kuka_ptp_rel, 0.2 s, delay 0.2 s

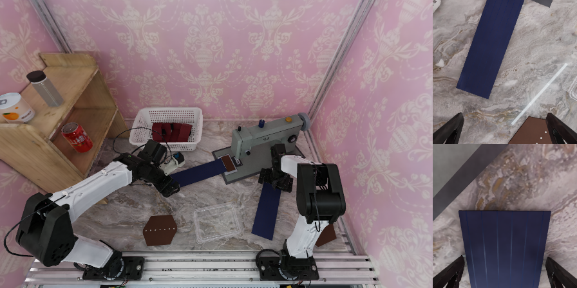R joints 0 104 57 -36 2 20, 327 -311 15, 13 -4 -99, -34 -94 -1, 94. L joints -28 85 61 -44 9 19, 281 131 131, 26 -31 -91, -75 -66 1, 94. Camera -128 -55 867, 63 0 -77, 0 -100 0

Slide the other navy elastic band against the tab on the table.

R: PTP_REL {A1 0.08, A2 0.12, A3 0.16, A4 -0.05, A5 0.10, A6 0.05}
R: GRIP(94.8)
L: GRIP(94.8)
